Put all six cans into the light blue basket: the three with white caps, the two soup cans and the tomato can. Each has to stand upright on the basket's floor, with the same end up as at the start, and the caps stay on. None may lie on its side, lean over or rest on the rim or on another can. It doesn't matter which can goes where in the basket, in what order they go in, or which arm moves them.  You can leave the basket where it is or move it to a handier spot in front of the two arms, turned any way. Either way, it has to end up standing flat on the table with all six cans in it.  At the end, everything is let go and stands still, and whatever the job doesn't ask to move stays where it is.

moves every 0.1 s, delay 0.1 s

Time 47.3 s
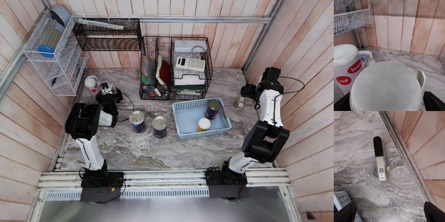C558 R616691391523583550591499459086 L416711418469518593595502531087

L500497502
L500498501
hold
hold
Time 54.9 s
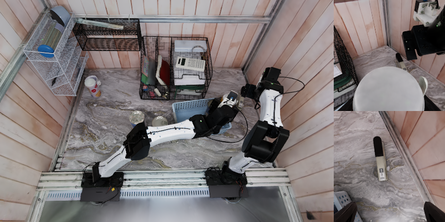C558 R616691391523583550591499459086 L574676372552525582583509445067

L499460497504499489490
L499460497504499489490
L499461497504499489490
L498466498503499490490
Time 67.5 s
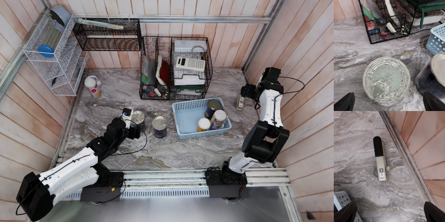C558 R616691391523583550591499459086 L460704361531549582594501465086

L499501503
L499499503
L500500502
L499500502
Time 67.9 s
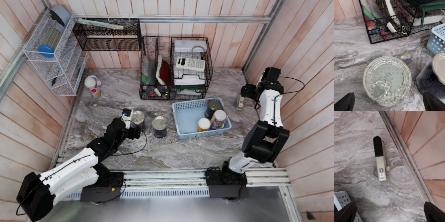C558 R616691391523583550591499459086 L460704362531548582594501465086

L499501502
L499501502
hold
hold
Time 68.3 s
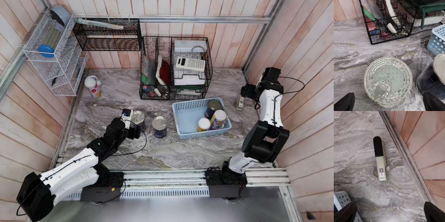C558 R616691391523583550591499459086 L460704362531547583594501465086

hold
hold
hold
L502502505501500500500
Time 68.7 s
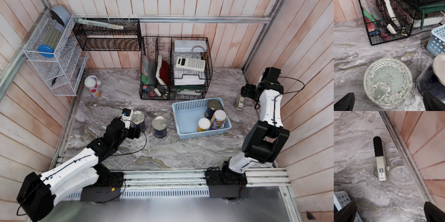C558 R616691391523583550591499459086 L460704362531547583593501464086

L505503510502500498500
L506506513
L506507514
L506506513
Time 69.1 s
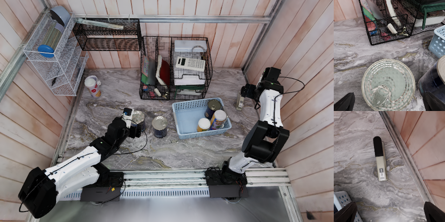C558 R616691391523583550591499459086 L460707365530547583594501465086

L506502513503500498500
L507501513504500498500
L507503513503500498500
L506504512503501498500
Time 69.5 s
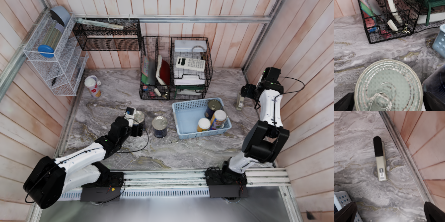C558 R616691391523583550591499459086 L462711368530548582594501465086

L505505512503501498500
L504507510502500499500
L504509508500500500500
L503504505
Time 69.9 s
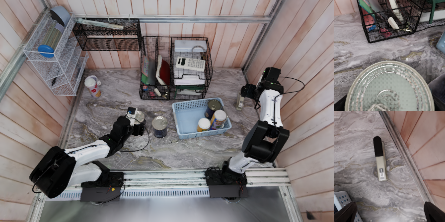C558 R616691391523583550591499459086 L462716371530548582594501465086

L502499503
L502495503
L502496502
L501497502
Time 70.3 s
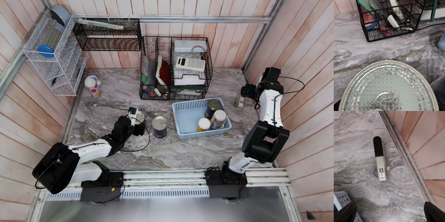C558 R616691391523583550591499459086 L463717372530549582594501465086

L501497501
L501498501
L501498501
L501498501501500500481
L501498501501500500481
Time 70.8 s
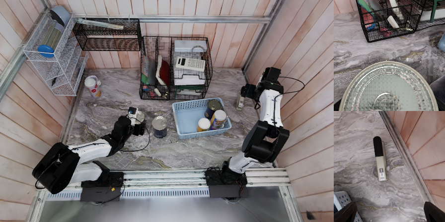C558 R616691391523583550591499459086 L463717372530548582594501465085

L501498501501500500486
L501498501500500500486
L501498501500501500486
L504477507507500496490
L508455513513500492490
L507438513512499493490
L507422512511499493490
L508424513512499493490
